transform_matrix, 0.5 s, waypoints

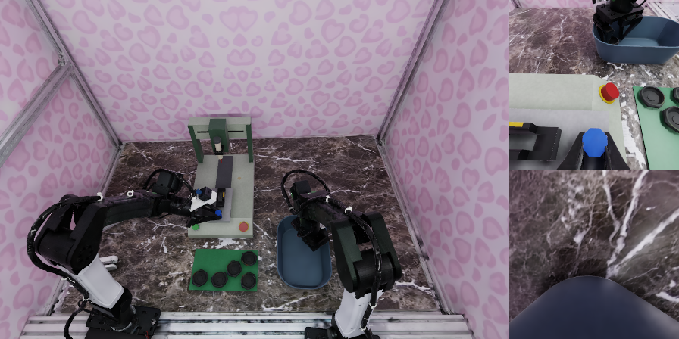R 296 -220 19, 7 -12 -99, -77 -63 2, 62. L 313 86 94, 11 -87 -48, -99 -12 0, 19. Camera -123 -116 898, 62 10 -78, 12 -99 -3
right matrix: 0.630 -0.773 0.068 0.296 -0.765 -0.634 -0.116 -0.220 0.133 0.021 -0.991 0.019; gripper: 0.062
left matrix: 0.062 -0.992 0.108 0.313 -0.478 -0.124 -0.870 0.086 0.876 0.002 -0.482 0.094; gripper: 0.019

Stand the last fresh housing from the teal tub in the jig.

right matrix: 0.627 -0.775 0.075 0.298 -0.767 -0.632 -0.110 -0.218 0.133 0.011 -0.991 0.019; gripper: 0.061
left matrix: 0.061 -0.992 0.107 0.313 -0.477 -0.124 -0.870 0.086 0.877 0.002 -0.481 0.094; gripper: 0.013
